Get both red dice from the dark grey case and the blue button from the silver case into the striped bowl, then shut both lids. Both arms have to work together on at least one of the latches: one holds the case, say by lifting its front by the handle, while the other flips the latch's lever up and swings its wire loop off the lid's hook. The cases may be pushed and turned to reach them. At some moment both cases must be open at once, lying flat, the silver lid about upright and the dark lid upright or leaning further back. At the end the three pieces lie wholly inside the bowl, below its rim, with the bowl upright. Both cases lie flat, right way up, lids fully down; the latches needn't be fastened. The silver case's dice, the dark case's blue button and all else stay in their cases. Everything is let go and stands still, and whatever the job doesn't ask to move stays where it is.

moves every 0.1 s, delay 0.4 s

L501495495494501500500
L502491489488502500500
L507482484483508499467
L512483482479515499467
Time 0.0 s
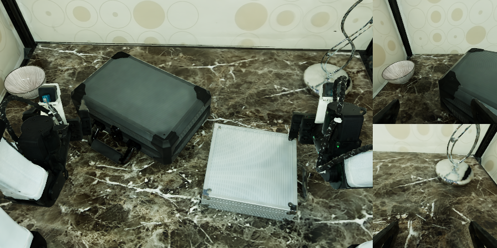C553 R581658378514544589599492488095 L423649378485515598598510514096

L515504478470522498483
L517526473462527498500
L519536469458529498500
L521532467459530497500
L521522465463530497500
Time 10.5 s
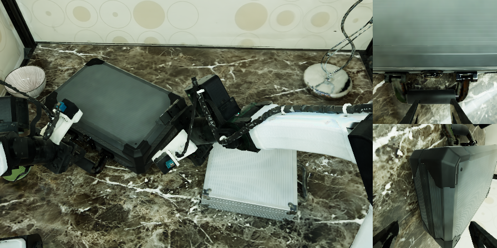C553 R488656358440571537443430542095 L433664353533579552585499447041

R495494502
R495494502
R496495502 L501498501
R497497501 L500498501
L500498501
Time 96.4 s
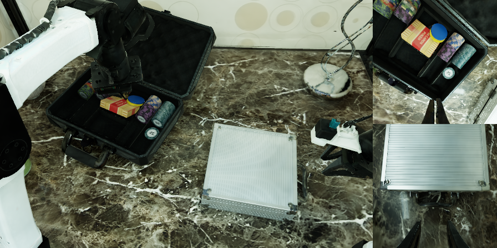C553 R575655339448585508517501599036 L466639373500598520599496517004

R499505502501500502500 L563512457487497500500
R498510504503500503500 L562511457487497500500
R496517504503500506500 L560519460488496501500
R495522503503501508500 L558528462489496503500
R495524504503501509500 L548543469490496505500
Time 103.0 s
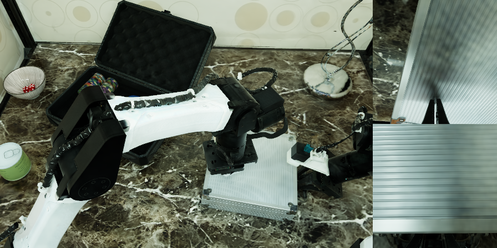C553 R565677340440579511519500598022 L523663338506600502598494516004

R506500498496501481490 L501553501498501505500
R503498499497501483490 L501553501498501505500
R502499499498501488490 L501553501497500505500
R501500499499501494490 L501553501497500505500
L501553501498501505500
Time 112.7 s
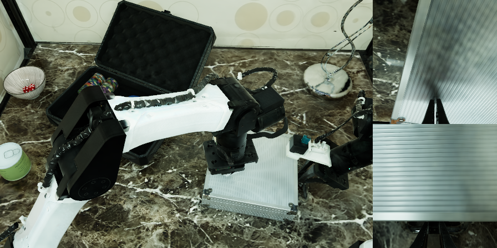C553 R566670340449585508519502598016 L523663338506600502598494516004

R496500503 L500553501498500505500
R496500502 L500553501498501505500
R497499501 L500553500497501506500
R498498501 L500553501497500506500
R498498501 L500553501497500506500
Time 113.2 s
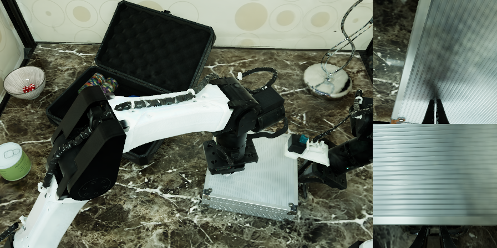C553 R566670340449585508519502598016 L523663338506600502598494517004

R498498500 L500553500498501506500
L500553501498501505500
L500553501498500505500
L500553501498500505500
L500553501497500506500
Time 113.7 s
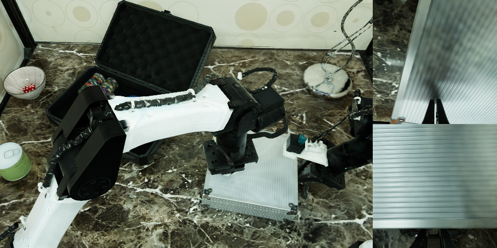C553 R565670341449585509520501598016 L523663338506600502598494517004

R500500500500500501484 L500553500497501506500
R500500500500500501484 L500553501498501506500
R500500501501500501492 L500553501498500505500
R500500501501500501492 L500553501498500505500
R500500501501500501492 L500553501498501506500
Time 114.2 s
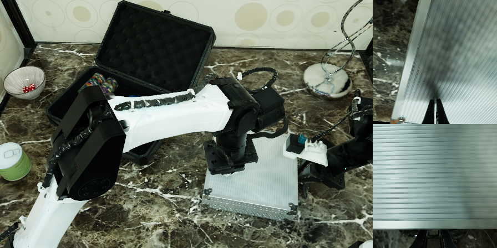C553 R565670341449585509520501598012 L523663338506600502598494517004

L500553501497501506500
L500553501497500506500
L500553501497500506500
L500553500498501505500
L500553500498501505500
L500553501498500505500
L500553501497500506500
L500553500497501506500
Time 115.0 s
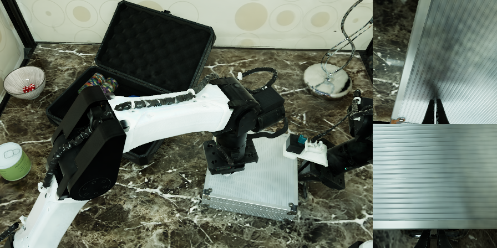C553 R565670341449585509520501598009 L523663338506600502598494517004

R499500500500499501507 L496541499497501507500
L493529497496500509500
L493511497496501509500
L493493497496501508500
L495478499502505503540
L496463500507508498540
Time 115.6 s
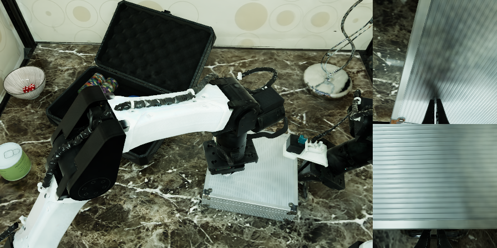C553 R565670341448585510520501598009 L523663338506600502598494517004

L494452499515516492540
L493440499522523487521
R499491497498500499500 L490435495525528484511
R500482494496501498500 L493436496527531483500
R499469494495501496500 L493443496527532484500
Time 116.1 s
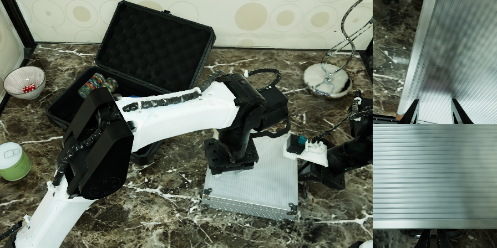C553 R565670341448585510519500598009 L521661338500600500599500514048

R498457494495501495500 L492448496527532485500
R495451495496501493500 L492449495527533485500
R492451496497502493500 L493447494528533485500
R490453497497502492500 L494445493528534484500
R488455497497503492500 L494444492528534484500
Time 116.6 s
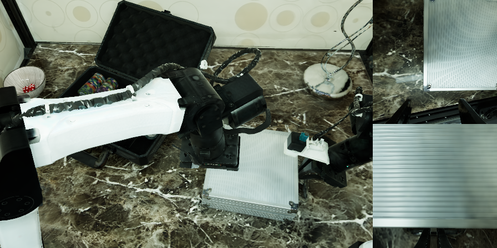C553 R564666341448585508518501598009 L512643332518597518597486481064

R485456498497503492500 L493445491527534484500
R484457499498504492500 L493446488526535484500
R481459499498504492500 L493446487526535483500
R480460500498504492500 L492446486526535483500
R478463501499505492500 L493449487525533484500
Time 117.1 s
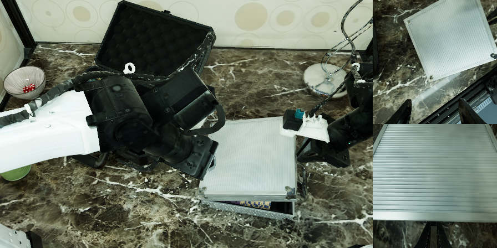C553 R560649342454588506516502599009 L504629327541587529580482443064

R478467502498505492500 L494452487524531485500
R478472502497506491500 L497460490521526487500
R477474503497506491500 L499466492519521489500
R474476504498506490500 L503473495515515491500
R472478505499506490500 L505478498512510493500
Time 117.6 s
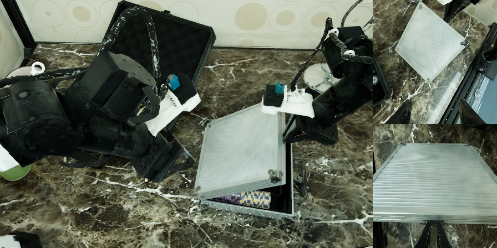C553 R549634344458591506515500599009 L496614322564572528551488415064

R471481505499506491500 L505481500510506493500
R470483506499506491500 L505482501509504493500
R469486506500506492500 L505482501508503493500
R467488507500506493500 L505482501508503493500
R467492508501506495500 L505482501507503492500
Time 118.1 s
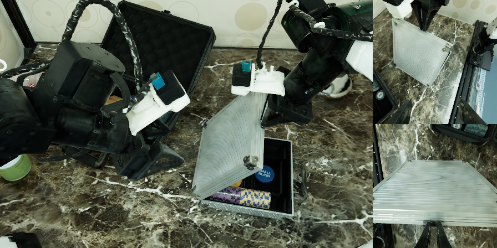C553 R535624347464593503514502599009 L494609320571566523535495406064

R467494509501506495500 L505482501507503492500
R469497509502506495500 L504483501506502493500
R471499509502505496500 L504486501505502495500
R479501509502505496500 L503491501503501497500
R485502508502505496500 L502496501
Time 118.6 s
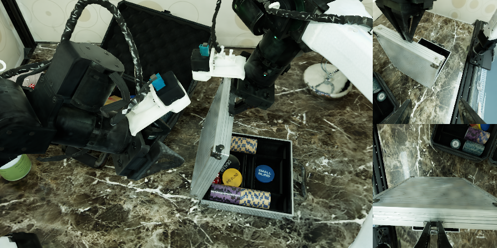C553 R519618349467594502515503599009 L494609320572565523533497406064

R494502507502505495500 L501497501
R499502507503505495500
R503502506503505495500
R504502506503505495500
R504502506503505495500
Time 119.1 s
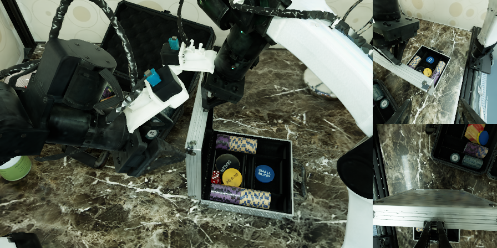C553 R507618351467594501515504599009 L495605321576560525531500405064

R504502506503505495500
R505502506503505496500
R506502506503504496500
R506502506502503496500
R506501505502503497500
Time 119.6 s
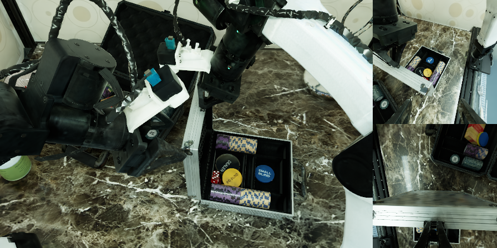C553 R506618351467594501516504599009 L495605321576560525531500405064

R506501505502502497500
R505501503501501498500
R505501503
R504501503
R504501503
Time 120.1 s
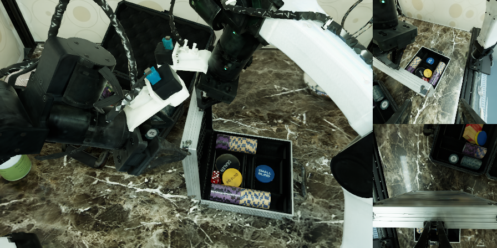C553 R506618352468595503518503598009 L495604321576559525531500405064

R504501503
R503501503
R503501503
R503501503
R503501503
R503501503501500498531
R503501503501500498531
R500500500500500500518
R493497494498498504500
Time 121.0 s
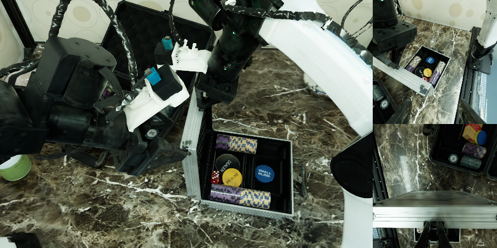C553 R506618352468595503518503598009 L495605321576560525531500405064

R490495492498497505500
R490496492498497505500
R491496493498498505500
R494496495499498504500
R492485497501498512500
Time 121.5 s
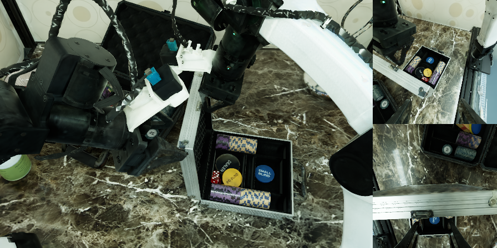C553 R510619354475597506521499598039 L495605321576560525531500405064

R490474499503497520500
R499470507500506523531
R507468517498514523531
R519477530492526517516 L515507507500499502500
R524489536486534512500 L530513514499498505500
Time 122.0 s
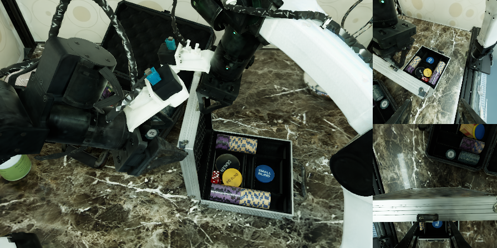C553 R507618353469595503520503598039 L495605321576560525531500405064

R525494538482539510500 L551524521498498510500
R524496542481541510500 L563528524497498512500
R521500539480539508500 L567530525497498513500
R520502535481536507500 L566529525497498512500
R516502527484529506500 L562530524497498512500
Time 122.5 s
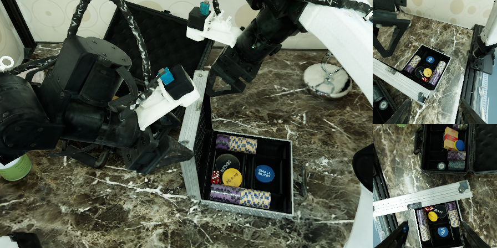C553 R514610361451586509542515590069 L500608323573564524531499405064

R514502519487523505500 L558533522496498514500
R509501511491515503500 L546540519495499515500
R504501507495509501500 L536546518495500516500
R502502504497505500500 L520554515495500516500
R502503503498503500500 L511557515495501516500
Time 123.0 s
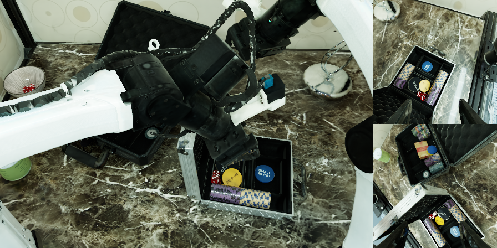C553 R523610375447584515573535559069 L529621332561577518530499405064

R502503503 L505560515495503517500
R502503503 L504560517496504517500
R502503503 L503557518496503516500
R502503503 L500554515496503516500
R502501502 L500542510498503513500
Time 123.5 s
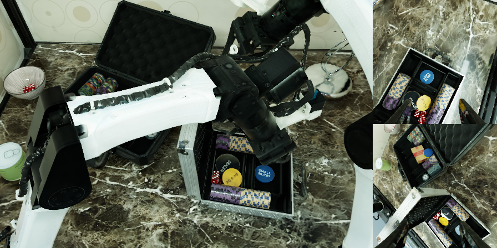C553 R524609377447583516577539550069 L545638339548587513529498404064

R502499501 L499533507499503510500
L495521502499503508500
L494514500499502506500
L493511499499501505500
L493511499499501505500
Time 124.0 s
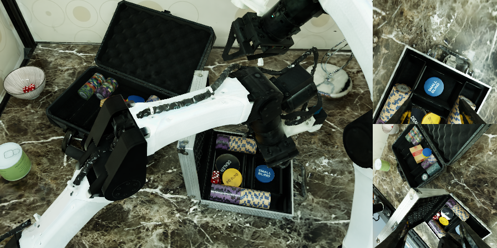C553 R525610377447583516578540548069 L550656346536593509527499404064

L493512498499501505500
L493512498499501505500
L494512499499501504500
L495510499500500504500
L497507499
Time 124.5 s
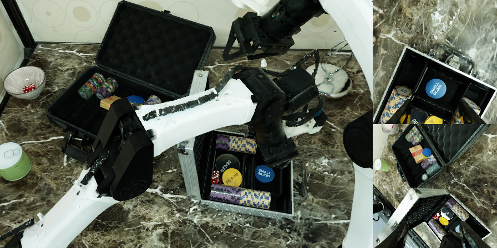C553 R525610377447583516578540548069 L550657347534594509526499403064

L498504499
L499502499
hold
hold
hold
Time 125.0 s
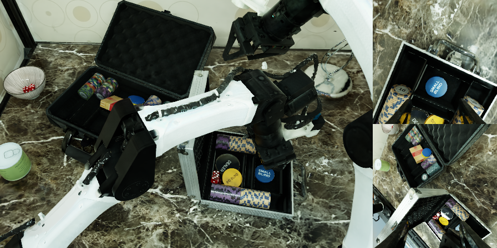C553 R525610377447583516578540548069 L549660347531595508525500403064

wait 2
L501509497499503500500
L502518496500505500500
L501526494499507501500
L502526494500508501500
L505513497501506498500
L506506498501504498500
L505501498500503498500
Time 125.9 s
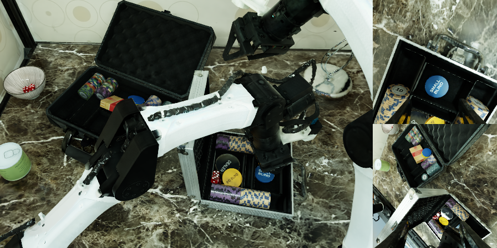C553 R525610378447583516578540548069 L547664346528596507524500403064

L507502499501502497500
L508507500501502496500
L507511500500501497500
L505511500
L505507502500501497500
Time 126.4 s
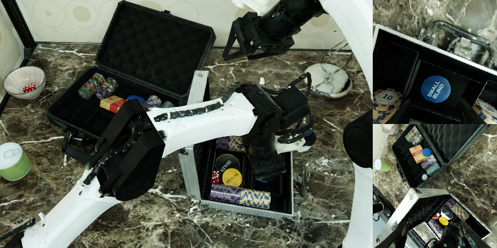C553 R525610378447583516578540548069 L546670346525597505519500402064

L504507502
L503508502
L503510500
L502512499
L501514499
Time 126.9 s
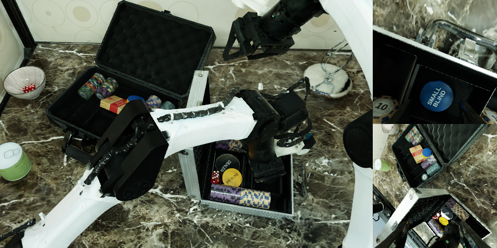C553 R525610378447583516578540548069 L547673346526596506519501402064

L499513499
L498511500
L496509500
L495508500
L495508500
